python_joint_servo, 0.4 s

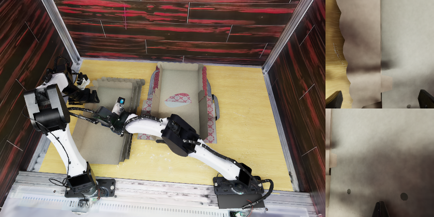R joints 65 153 129 -27 25 71, 329 256 21, 61 34 -71, -8 -87 -49, 0. L joints 16 119 87 -50 16 19, 415 377 46, 20 -24 -95, -9 -97 23, 89. Camera -173 2 889, 54 0 -84, -2 -100 -1
right.servo_j([1.135, 2.677, 2.255, -0.468, 0.432, 1.242])
right.gripper.move(0.000)
left.servo_j([0.277, 2.073, 1.518, -0.876, 0.285, 0.325])
left.gripper.move(0.089)

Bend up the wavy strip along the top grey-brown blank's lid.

right.servo_j([1.136, 2.685, 2.261, -0.485, 0.432, 1.236])
left.servo_j([0.262, 2.108, 1.467, -0.800, 0.260, 0.303])
